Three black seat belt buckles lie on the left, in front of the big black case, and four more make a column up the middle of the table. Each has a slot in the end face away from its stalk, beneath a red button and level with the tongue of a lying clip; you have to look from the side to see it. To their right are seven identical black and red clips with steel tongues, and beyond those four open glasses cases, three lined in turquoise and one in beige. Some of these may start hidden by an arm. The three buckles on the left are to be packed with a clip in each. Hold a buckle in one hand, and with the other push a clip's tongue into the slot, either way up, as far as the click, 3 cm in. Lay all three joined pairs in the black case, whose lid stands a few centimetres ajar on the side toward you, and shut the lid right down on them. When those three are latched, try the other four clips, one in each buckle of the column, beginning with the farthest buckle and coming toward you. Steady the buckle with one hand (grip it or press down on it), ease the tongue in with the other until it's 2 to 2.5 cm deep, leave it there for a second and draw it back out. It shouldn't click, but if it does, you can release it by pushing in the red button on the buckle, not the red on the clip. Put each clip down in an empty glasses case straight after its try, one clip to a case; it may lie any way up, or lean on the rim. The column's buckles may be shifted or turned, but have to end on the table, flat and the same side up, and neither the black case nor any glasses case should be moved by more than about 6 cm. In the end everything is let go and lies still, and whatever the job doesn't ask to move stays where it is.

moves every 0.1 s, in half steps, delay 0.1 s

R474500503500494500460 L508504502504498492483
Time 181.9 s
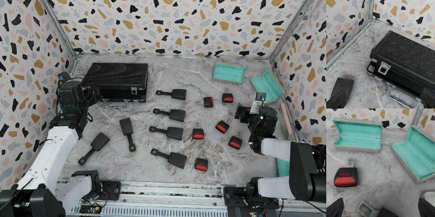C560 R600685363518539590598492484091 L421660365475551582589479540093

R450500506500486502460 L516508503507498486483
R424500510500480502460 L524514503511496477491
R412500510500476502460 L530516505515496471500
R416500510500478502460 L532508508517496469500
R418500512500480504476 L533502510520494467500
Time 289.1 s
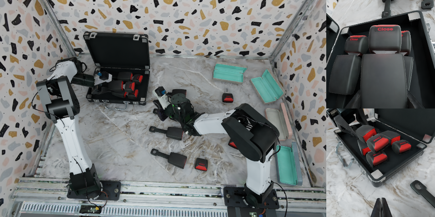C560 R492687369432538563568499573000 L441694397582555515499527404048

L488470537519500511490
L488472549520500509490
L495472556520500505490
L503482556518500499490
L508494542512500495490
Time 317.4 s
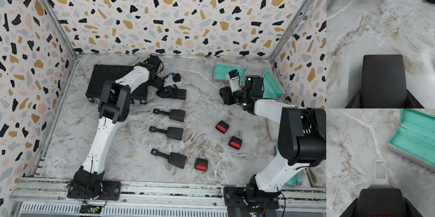C560 R576691387468564570591500541051 L521704391580558485483498401048

R449492490504438502490 L475580479487496529490
R449492488504438504490 L475580479487496529490
R451490488504436504490 L475580479487496529490
R451492486504436504490 L475580479487496529490
R453494482504438504490 L475580479487496529490
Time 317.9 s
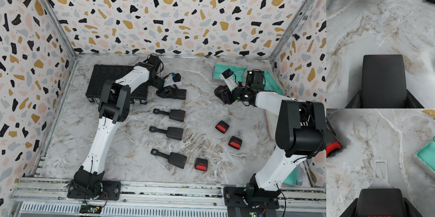C560 R569691387447564555572500569051 L521704391580558485483498401048

R451494476502438506490 L475580479487496529490
R453496474500438506490 L475580479487496529490
R453496474500438506490 L475580479487496529490
R452496470500438508490 L475580479487496529490
R452498466498438508490 L475580479487496529490
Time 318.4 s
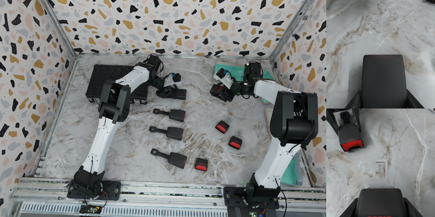C560 R563691388433565536545498589051 L521704391580558485483498401048

R452522464496442508490 L475580479487496529490
R454540462494450510490 L475580479487496529490
R458542458492462510490 L475580479487496529490
R458536462492474510490 L475580479487496529490
R461522474496484510490 L475580479487496529490
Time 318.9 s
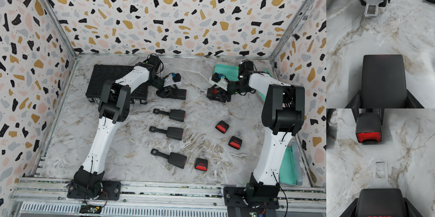C560 R560700386427566517522499597051 L521704391580558485483498401048

R461512486501488512490 L475580479487496529490
R463514488501492512490 L475580479487496529490
R467518486498492510490 L475580479487496529490
R467514484496494510490 L475580479487496529490
R463508486494494510490 L475580479487496529490
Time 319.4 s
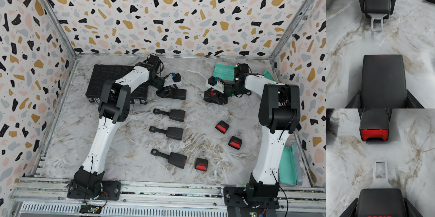C560 R557703387426565516519497598051 L521704391580558485483498401048

R461504486494496510490 L475580479487496529490
R461504486492496510490 L475580479487496529490
R465502486492496510490 L475580479487496529490
R473502483492498510490 L475580479487496529490
R479502483492498510490 L475580479487496529490
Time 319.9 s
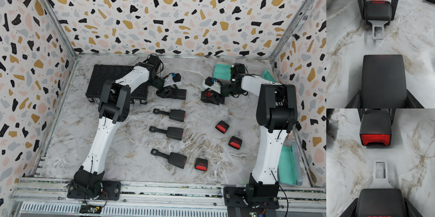C560 R554703387426565516518497598051 L521704391580558485483498401048

R481500483492498510490 L475580479487496529490
R481500481492496508490 L475580479487496529490
R481500481492496508490 L475580479487496529490
R481500481492496508490 L475580479487496529490
R485500485494498506490 L475580479487496529490
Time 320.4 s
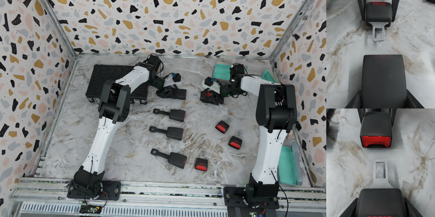C560 R552704387424564515518498598051 L521704391580558485483498401048

R492500490 L475580479487496529490
L475580479487496529490
R500496502 L475580479487496529490
R502496502 L475580479487496529490
R502498504 L475580479487496529490
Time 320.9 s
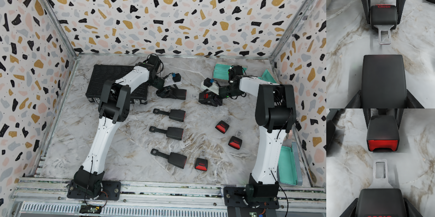C560 R551704385423562513517501598051 L521704391580558485483498401048

R502498504 L475580479487496529490
R502498502 L475580479487496529490
R502498502 L475580479487496529490
R502498502 L475580479487496529490
L475580479487496529490
R502498502 L475580479487496529490
R502498502 L475580479487496529490
L475580479487496529490
L475580479487496529490
L475580479487496529490
R502498502 L475580479487496529490
L475580479487496529490
L475580479487496529490
R494500506 L475580479487496529490
R488502509 L475580479487496529490
R485504511 L475580479487496529490
R483506511 L475580479487496529490
R481506511 L475580479487496529490
R480508509 L475580479487496529490
R480510509 L475580479487496529490
R484510507 L475580479487496529490
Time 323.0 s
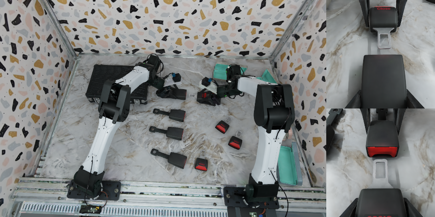C560 R548703386422561513517500599051 L521704391580558485483498401048

R490510506 L475580479487496529490
R494512506 L475580479487496529490
R498512506 L475580479487496529490
R498512506 L475580479487496529490
R498512506 L475580479487496529490
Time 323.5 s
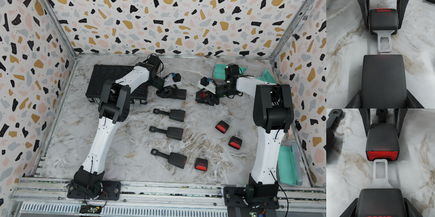C560 R547703386422561513517500599051 L521704391580558485483498401048

R498510504 L475580479487496529490
R498508502 L475580479487496529490
R498504500 L475580479487496529490
L475580479487496529490
L475580479487496529490
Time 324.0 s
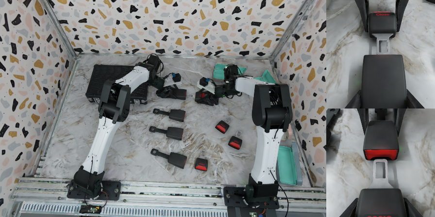C560 R546704386423562513518501598051 L521704391580558485483498401048

L475580479487496529490
L475580479487496529490
R492500502 L475580479487496529490
R484500507 L475580479487496529490
R478500507 L475580479487496529490
R476500507 L475580479487496529490
R484500505 L475580479487496529490
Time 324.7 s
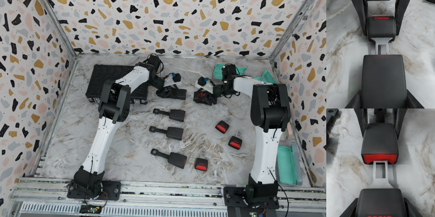C560 R544705387423562513517501599051 L521704391580558485483498401048

R486500505 L475580479487496529490
R488500505 L475580479487496529490
R486498505 L475580479487496529490
R486500503 L475580479487496529490
R490500502 L475580479487496529490
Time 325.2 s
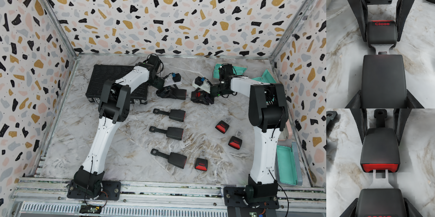C560 R541705388423562513518501598051 L521704391580558485483498401048

R494500500 L475580479487496529490
R494500500 L475580479487496529490
R494500500 L475580479487496529490
R494500500 L475580479487496529490
R494500500 L475580479487496529490
R494500500 L475580479487496529490
R494500500 L475580479487496529490
R494500500 L475580479487496529490
R494500500 L475580479487496529490
R496500500 L475580479487496529490
R496500500 L475580479487496529490
R502500498 L475580479487496529490
R510502494502496500490 L475580479487496529490
R518502491 L475580479487496529490
R525502489 L475580479487496529490
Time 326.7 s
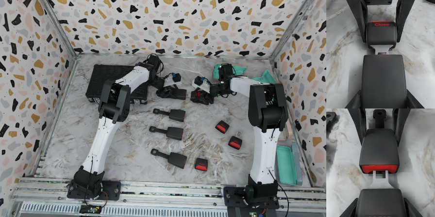C560 R541705388423563513518501598051 L521704391580558485483498401048

R518502493500500502490 L475580479487496529490
R512502493 L475580479487496529490
R510502496 L475580479487496529490
R506502496 L475580479487496529490
R500500496 L475580479487496529490
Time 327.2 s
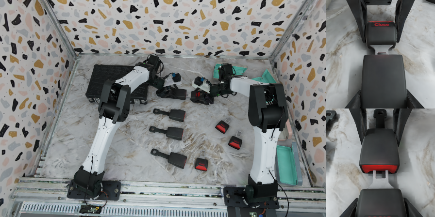C560 R541705388423562514517500599051 L521704391580558485483498401048

R496502496 L475580479487496529490
R494502496 L475580479487496529490
R494500496 L475580479487496529490
R496500496 L475580479487496529490
R496502496 L475580479487496529490
R496500496 L475580479487496529490
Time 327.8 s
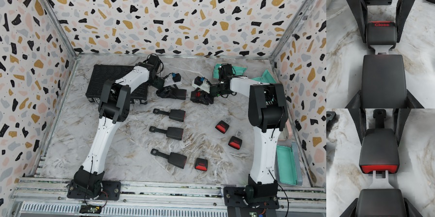C560 R541705388423562513518501598051 L521704391580558485483498401048

R496500498 L475580479487496529490
R496500498 L475580479487496529490
R496500496 L475580479487496529490
R496500496 L475580479487496529490
R496500498 L475580479487496529490
R496500498 L475580479487496529490
R496500498 L475580479487496529490
R496500498 L475580479487496529490
R504500494 L475580479487496529490
R512500491502496502490 L475580479487496529490
R517502489 L475580479487496529490
R525502489 L475580479487496529490
R518502491500500502490 L475580479487496529490
R512502493 L475580479487496529490
R504502494 L475580479487496529490
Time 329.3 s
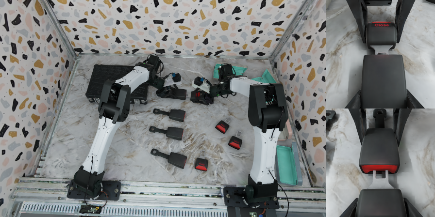C560 R541705388423562514518500598051 L521704391580558485483498401048

R500502496 L475580479487496529490
R500502496 L475580479487496529490
R496502496 L475580479487496529490
R490502496 L475580479487496529490
R488502499 L475580479487496529490
R486502499 L475580479487496529490
R486502499 L475580479487496529490
R486502499 L475580479487496529490
R492502496 L475580479487496529490
R496502496 L475580479487496529490
R496502496 L475580479487496529490
R496502496 L475580479487496529490
R496502496 L475580479487496529490
R496502496 L475580479487496529490
R496502496 L475580479487496529490
R496502496 L475580479487496529490
R496502496 L475580479487496529490
R496502496 L475580479487496529490
R504502492 L475580479487496529490
R511502489500496500490 L475580479487496529490
R519502487 L475580479487496529490
R527504485 L475580479487496529490
R517502489500498500490 L475580479487496529490
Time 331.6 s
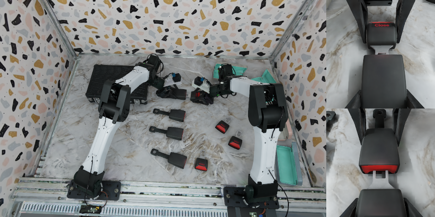C560 R541705388423562514518501598051 L521704391580558485483498401048

R510502494500500500490 L475580479487496529490
R502502494 L475580479487496529490
R496504496 L475580479487496529490
R490502496 L475580479487496529490
R484502497 L475580479487496529490
R482504497 L475580479487496529490
R480504497 L475580479487496529490
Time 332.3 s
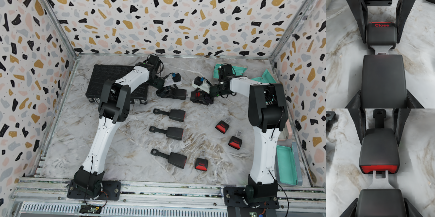C560 R541705388423562514518501598051 L521704391580558485483498401048

R480504497 L475580479487496529490
R480504497 L475580479487496529490
R486502497 L475580479487496529490
R492502494 L475580479487496529490
R496504494 L475580479487496529490
R496504494 L475580479487496529490
R496504494 L475580479487496529490
R494504494 L475580479487496529490
R496504494 L475580479487496529490
R496504494 L475580479487496529490
R494504494 L475580479487496529490
R496504494 L475580479487496529490
R496504494 L475580479487496529490
R504504490502496500490 L475580479487496529490
R511504487 L475580479487496529490
R519504485 L475580479487496529490
R527504483 L475580479487496529490
R519504487 L475580479487496529490
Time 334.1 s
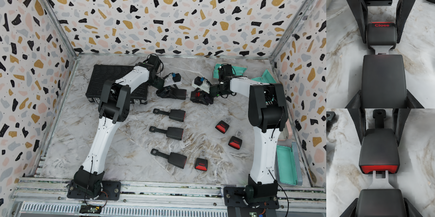C560 R541705388423562514518501598051 L521704391580558485483498401048

R512504491500500500490 L475580479487496529490
R506504492 L475580479487496529490
R498504492 L475580479487496529490
R492504494 L475580479487496529490
R486504495 L475580479487496529490
R482504497 L475580479487496529490
R478504497 L475580479487496529490
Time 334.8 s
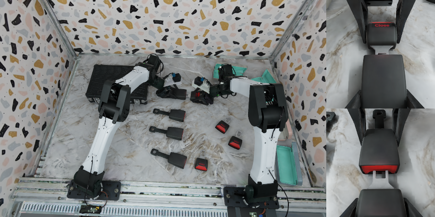C560 R541705388423562514519501598051 L521704391580558485483498401048

R474504497 L475580479487496529490
R472504497 L475580479487496529490
R472504497 L475580479487496529490
R474504497502496500490 L475580479487496529490
R480504495 L475580479487496529490
R486504495 L475580477487496529490
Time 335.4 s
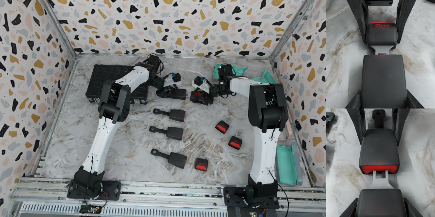C560 R541705388423562514519502598051 L521704391581557485483498401048

R490504494 L475580477487496529490
R496504492 L475580477487496529490
R496504492 L475580479487496529490
R494504492 L475580477487496529490
R494504492 L475580479487496529490
R494504492 L475580477487496529490
R494504492 L475580477487496529490
R494504492 L475580477487496529490
R494504492 L475580479487496529490
R494504492 L475580479487496531490
R504504490 L475580477487496531490
R511504487 L475580479487496531490
R519504485 L475580479487496531490
R527504485 L475580479487496531490
R519504489 L475580479487496531490
R510504492498498500490 L475580479487496531490
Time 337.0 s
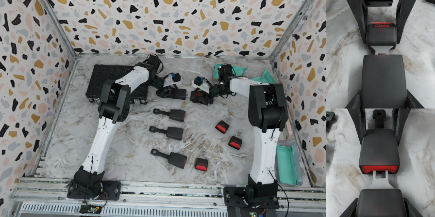C560 R541705388423562514519500598051 L521704391581557485483498401048

R502504494 L475580479487496531490
R496504494 L475580479487496531490
R488504497 L475580479487496531490
R480504499 L475580477487496531490
R474504499 L475580479487496531490
R470504499 L475580477487496531490
R470504499 L475580477487496531490
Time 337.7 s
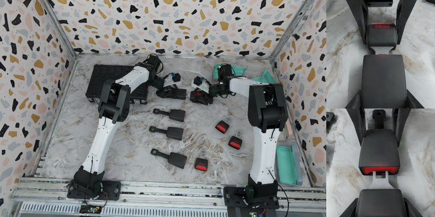C560 R540705388423563514519501598051 L521704391581557485483498401048

R466504500 L475580477487496531490
R466504500 L475580477487496531490
R468504500 L475580477487496531490
R474504497 L475580477487496531490
R480504497 L475580477487496531490
